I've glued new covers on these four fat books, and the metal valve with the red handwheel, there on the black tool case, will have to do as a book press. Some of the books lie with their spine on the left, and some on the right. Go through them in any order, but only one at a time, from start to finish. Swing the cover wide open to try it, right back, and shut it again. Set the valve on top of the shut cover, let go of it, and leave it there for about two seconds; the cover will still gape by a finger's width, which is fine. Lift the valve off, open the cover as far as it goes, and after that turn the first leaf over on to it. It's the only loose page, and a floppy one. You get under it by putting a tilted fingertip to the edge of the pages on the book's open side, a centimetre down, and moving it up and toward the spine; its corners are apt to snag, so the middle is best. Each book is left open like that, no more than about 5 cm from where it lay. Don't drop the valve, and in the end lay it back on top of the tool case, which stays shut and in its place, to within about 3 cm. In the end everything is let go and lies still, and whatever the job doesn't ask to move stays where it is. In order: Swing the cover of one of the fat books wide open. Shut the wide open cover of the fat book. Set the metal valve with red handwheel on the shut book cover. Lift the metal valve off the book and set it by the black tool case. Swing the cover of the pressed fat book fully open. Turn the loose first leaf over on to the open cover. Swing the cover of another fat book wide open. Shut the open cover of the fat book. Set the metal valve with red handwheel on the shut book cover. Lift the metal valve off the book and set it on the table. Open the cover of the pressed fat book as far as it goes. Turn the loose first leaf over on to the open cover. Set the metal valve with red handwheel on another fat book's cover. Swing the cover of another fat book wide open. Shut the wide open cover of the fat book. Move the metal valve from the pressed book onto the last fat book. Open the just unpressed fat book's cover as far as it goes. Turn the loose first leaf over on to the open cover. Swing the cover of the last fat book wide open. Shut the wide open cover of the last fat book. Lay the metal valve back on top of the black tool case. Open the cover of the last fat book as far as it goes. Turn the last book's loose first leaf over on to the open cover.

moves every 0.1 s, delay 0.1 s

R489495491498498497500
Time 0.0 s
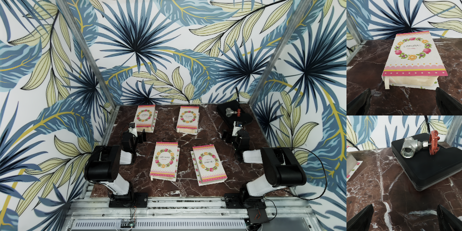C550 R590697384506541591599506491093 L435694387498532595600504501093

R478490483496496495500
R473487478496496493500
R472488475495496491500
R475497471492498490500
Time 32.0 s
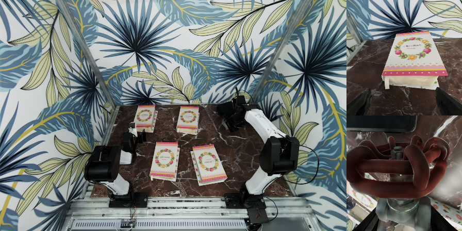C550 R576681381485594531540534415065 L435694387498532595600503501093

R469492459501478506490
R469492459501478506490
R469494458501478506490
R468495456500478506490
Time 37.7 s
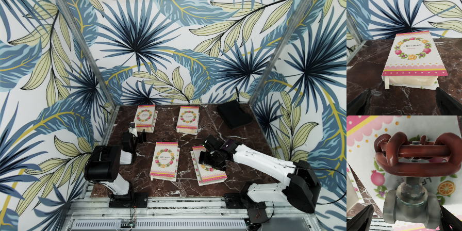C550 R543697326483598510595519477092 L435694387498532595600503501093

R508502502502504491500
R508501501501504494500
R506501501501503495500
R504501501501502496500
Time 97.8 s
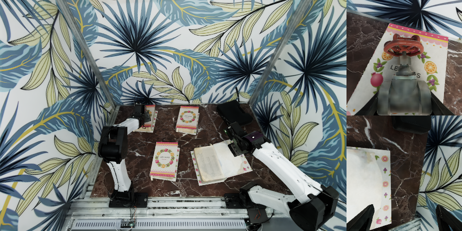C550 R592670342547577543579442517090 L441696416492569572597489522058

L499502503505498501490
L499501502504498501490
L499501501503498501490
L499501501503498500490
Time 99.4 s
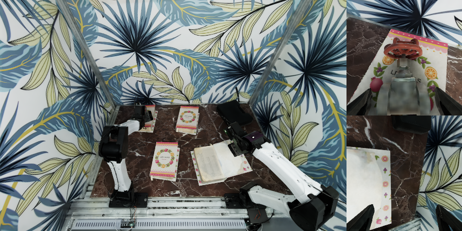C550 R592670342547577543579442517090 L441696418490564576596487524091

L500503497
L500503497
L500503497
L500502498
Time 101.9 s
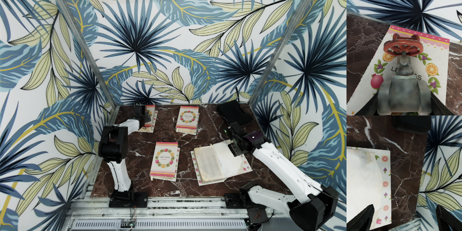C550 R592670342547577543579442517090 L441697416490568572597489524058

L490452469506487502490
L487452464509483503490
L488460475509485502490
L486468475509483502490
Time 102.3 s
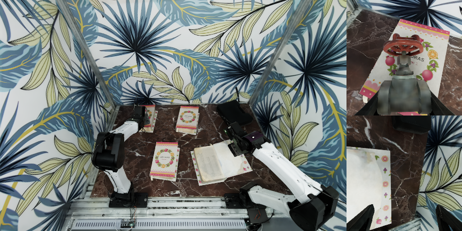C550 R592670342547577543579442517090 L440691405483571569595493530058

L484473472509481502490
L483476462508479503490
L485472474509483502490
L485473475510482502490
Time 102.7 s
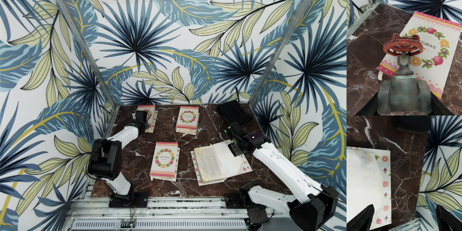C550 R592670342547577543579442517090 L439691393473571565591496541058

L484477472510481502490
L483484462509479503490
L485483472508482503490
L483485472508481503490
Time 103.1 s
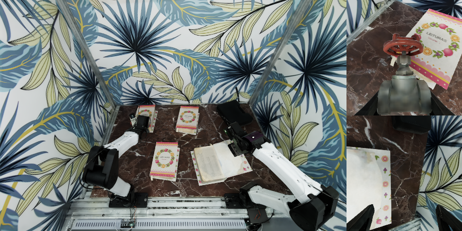C550 R592670342547577543579442517090 L437691383465570563586496552058

L482488470508480504490
L482493461507479504490
L483490470507482504490
L481492470507481504490
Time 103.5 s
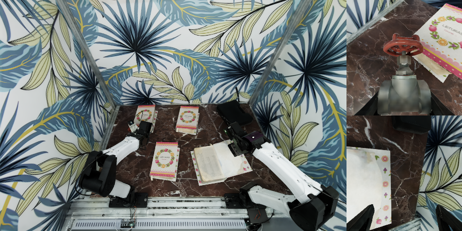C550 R592670342547577543579442517090 L436694373457569558579497562058

L481494468507480505490
L480499460506479506490
L482495469505483506490
L480496467504482506490
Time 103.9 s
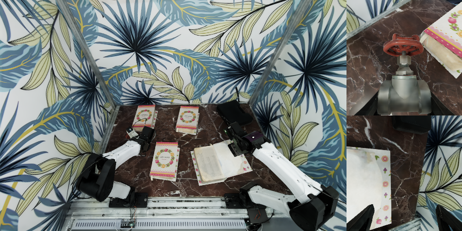C550 R592670342547577543579442517090 L435698364451570552571497571058

L479496465505481507490
L480496467505483508490
L478500463503483509490
L477500464503484509490
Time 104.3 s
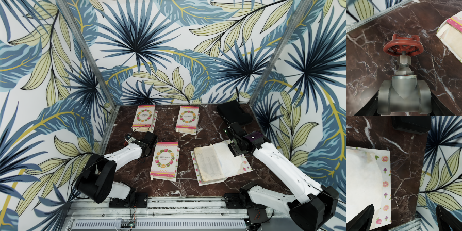C550 R592670342547577543579442517090 L434702355446571545561497579058

L479497470503486509490
L480501479503489510490
L482503489503492510490
L484505493503495511490
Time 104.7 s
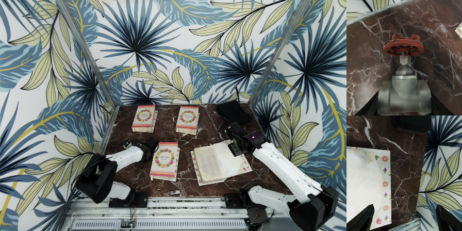C550 R592670342547577543579442517090 L432706347442572539553497585058

L485504497503496511490
L487500500503497510490
L487498502504498510490
L487495501503498511490
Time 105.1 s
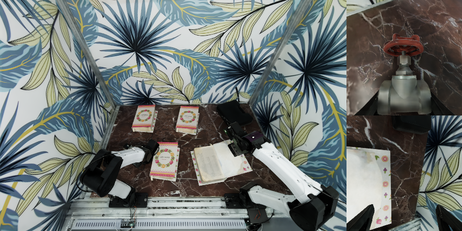C550 R592670342547577543579442517090 L432711347441572537551497586058

L486496499502498511490
L487499498501498510490
L487501497500498509490
L489501496499498508490
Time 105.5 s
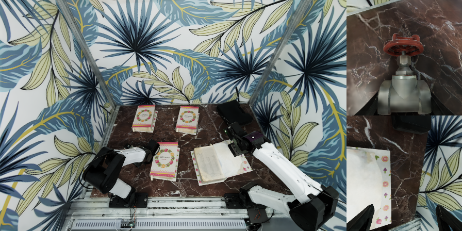C550 R592670342547577543579442517090 L432712349439569540551495586058

L489500494498499508490
L490499493497499507490
L490499491497499506490
L490499491497499506490
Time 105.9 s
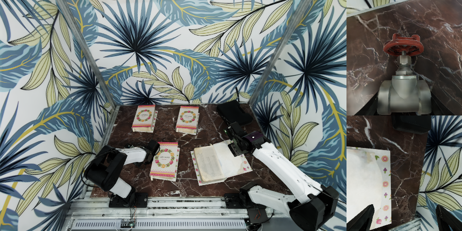C550 R592670342547577543579442517090 L431713349438567541551494586058

L490499491497499506490
L490499491496499506490
L492499493497499505490
L493499493497499505490
L494499495498499504490
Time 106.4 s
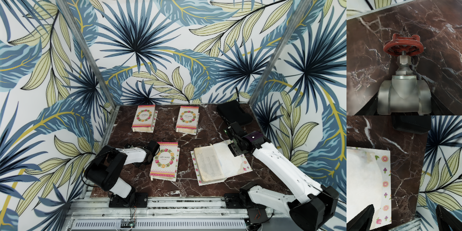C550 R592670342547577543579442517090 L430713349437566540551496586058

L496499497499499503490
L498498499
L499498501
L500498502
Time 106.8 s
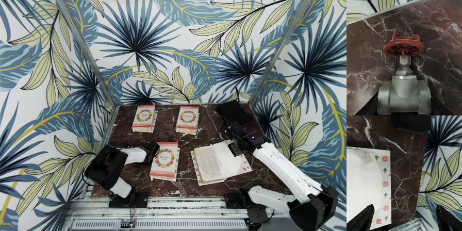C550 R592670342547577543579442517090 L429713347435565538550500586058

L500498502
L500498502
L500498502
L500498502
L500498502
L500498502
L500498502
L500498502501500500535
L500498502501500500535
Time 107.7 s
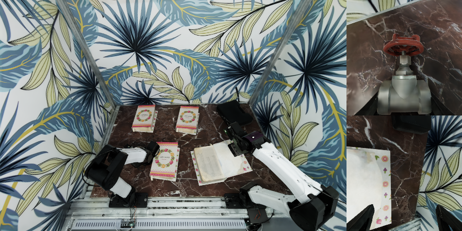C550 R592670342547577543579442517090 L429713347434565538550500586060

L501499502501500500530
L504503501499501497500
L505504500499501496500
L505504500499501496500
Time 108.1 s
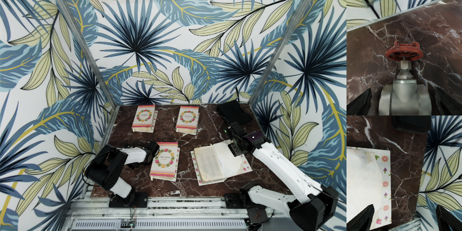C550 R592670342547577543579442517090 L428711347432562539550500587092

L505504500499500496500
L510497496498500496500
L515488493499500496500
L518480489
L517477484
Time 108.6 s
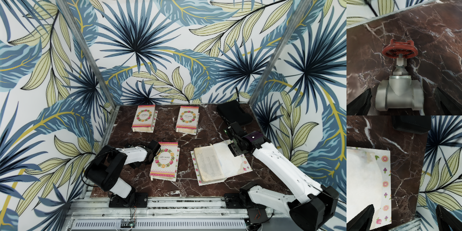C550 R592670342547577543579442517090 L431709348434564540550497586092

L513477479496498501500
L510477477495498502500
L504484479495497502500
L497492483495497502500
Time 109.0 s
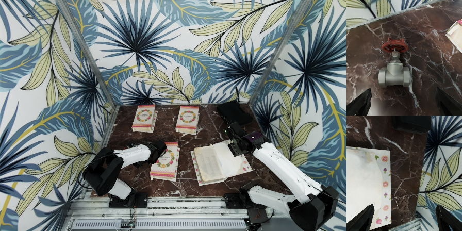C550 R592670342547577543579442517090 L438701346436565542552495585092

L493498487496497502500
L495500490496498502500
L497500492497499501500
L497500493
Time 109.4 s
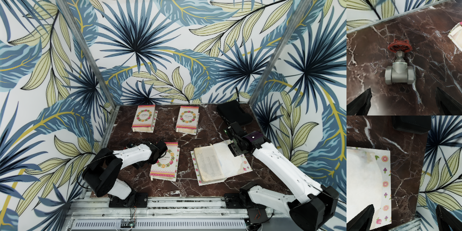C550 R592670342547577543579442517090 L438700344435565540550497587092

L498500495
L499500497
L500501498
hold
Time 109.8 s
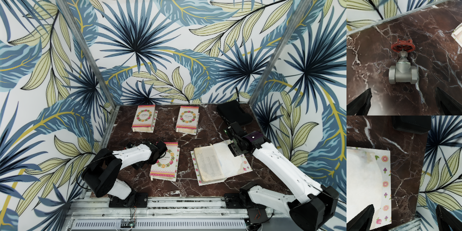C550 R592670342547577543579442517090 L437700343434565538549499587092

hold
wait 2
L504492512498506505500
L507484523496512509500
L512477535494517514500
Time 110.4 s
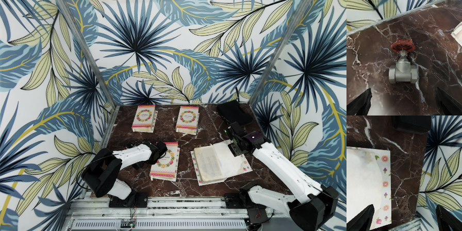C550 R592670342547577543579442517090 L438699343435565539551500586092

L513475541494520517500
L514478543493522520487
L514479544494522521487
L516481546494522521483
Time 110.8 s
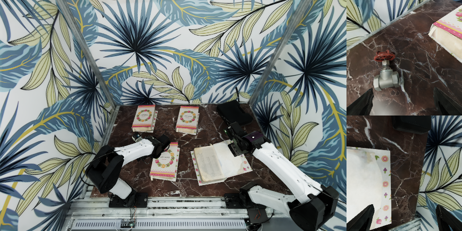C550 R592670342547577543579442517090 L443693353436561546566512574083

L517482548495521521490
L517485549496521520486
L518486549497521520490
L518488549497521520485
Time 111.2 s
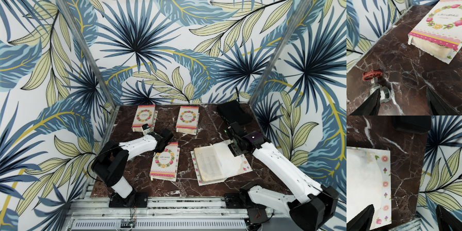C550 R592670342547577543579442517090 L448690365437555555576530557064

L519489551498521520490
L519491551498520520486
L519492551499520520491
L518493550499520519487
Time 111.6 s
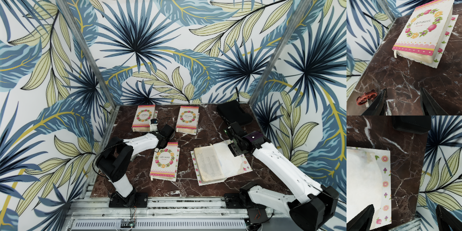C550 R592670342547577543579442517090 L453690376441549564580548536045

L517493550500519519491
L514496548500519518493
L513500546500519517500
L510499535501514512500
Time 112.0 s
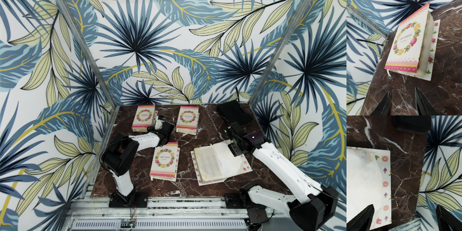C550 R592670342547577543579442517090 L457691388446543572575564518033

L509501530501514511500
L507503527501513510500
L505505526501513509500
L504504521501509506500
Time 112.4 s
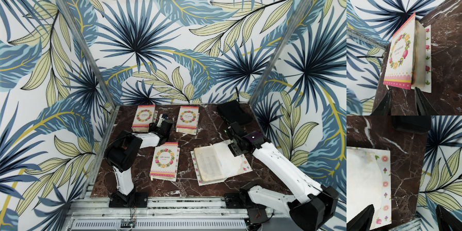C550 R592670342547577543579442517090 L458693395451540578568574505033

L504502519502508504500
L504501518503508503500
L502502518503507503500
L501503517503507504500
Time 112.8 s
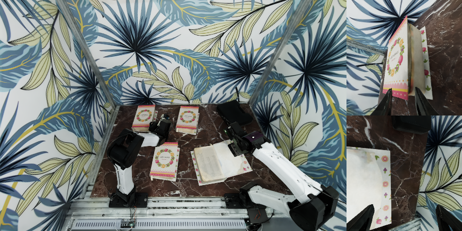C550 R592670342547577543579442517090 L459694399455539580563578497033

L501504516502507504500
L501504515502507503500
L501502513503505502500
L501500511504504500500
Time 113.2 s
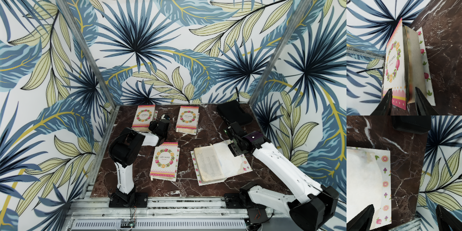C550 R592670342547577543579442517090 L459696402457539582558581492033

L501499509504502499500
L500499508505501499500
L500499507505501498500
L500499507505501498500
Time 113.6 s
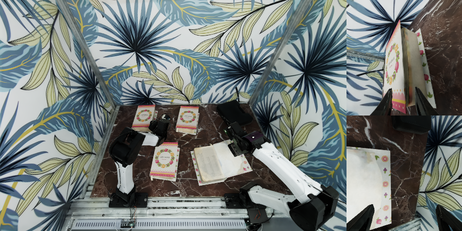C550 R592670342547577543579442517090 L459696403459538583556582490033

L500498506504500498500
L501496505504500498500
L501495504504500498500
L501496503503500498500
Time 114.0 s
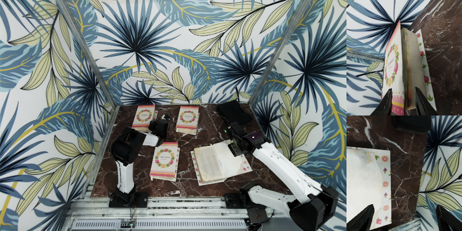C550 R592670342547577543579442517090 L459697404459537584557582492033

L500498501
hold
hold
hold
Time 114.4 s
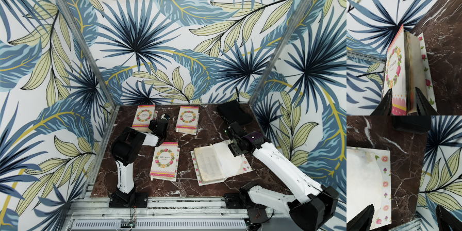C550 R592670342547577543579442517090 L459696404460535584558581494033

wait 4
L494501501499499501500
L489502503498498501500
L485502503498497501500
L484501503498497502500
L487498502498498502500
L488495502499498502500
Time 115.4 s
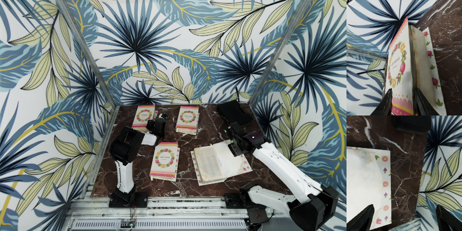C550 R592670342547577543579442517090 L454696405457536583558581495033

L488487502499500500500
L485478502500501497500
L481469501502502493500
L480461501505504489500
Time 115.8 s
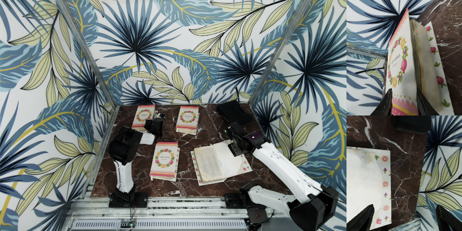C550 R592670342547577543579442517090 L450696405457539581559580493033

L482461501506505485500
L485466501506506484500
L487472500505507483500
L489475500505507482500
